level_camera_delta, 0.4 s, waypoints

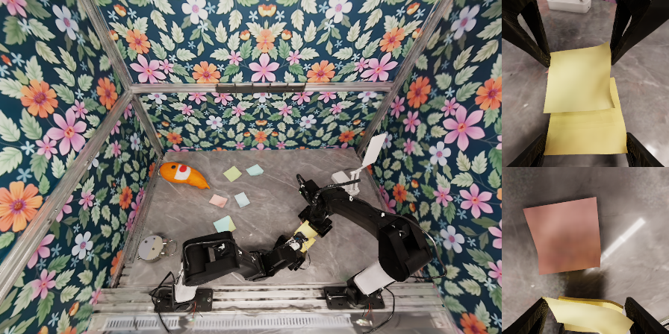R 246 829 365, 0 100 -1, 67 -1 -75, 75. L 181 857 301, 67 48 56, 64 1 -77, 75. Camera 893, -1 77 64, 100 1 0

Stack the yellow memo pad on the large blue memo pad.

R479478573514467503497 L400471525499505500497
